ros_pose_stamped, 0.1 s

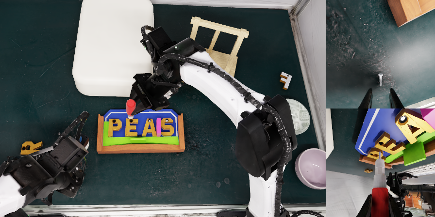R 297 29 134, -28 61 -75, -87 -49 -8, 23. L 133 195 37, 18 -9 -98, -44 -90 0, 26. Camera -5 5 860, 38 -7 -92, -3 -100 7
right_pose: {position: {x: 0.2969, y: 0.0287, z: 0.1338}, orientation: {x: -0.814, y: 0.458, z: 0.289, w: 0.210}}
right_gripper: {position: 0.0227}
left_pose: {position: {x: 0.1332, y: 0.1949, z: 0.0370}, orientation: {x: 0.969, y: -0.225, z: 0.097, w: 0.022}}
left_gripper: {position: 0.0259}

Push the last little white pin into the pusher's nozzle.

right_pose: {position: {x: 0.2967, y: 0.0286, z: 0.1337}, orientation: {x: -0.814, y: 0.458, z: 0.290, w: 0.210}}
right_gripper: {position: 0.0000}
left_pose: {position: {x: 0.1341, y: 0.1948, z: 0.0361}, orientation: {x: 0.969, y: -0.225, z: 0.101, w: 0.024}}
left_gripper: {position: 0.0258}
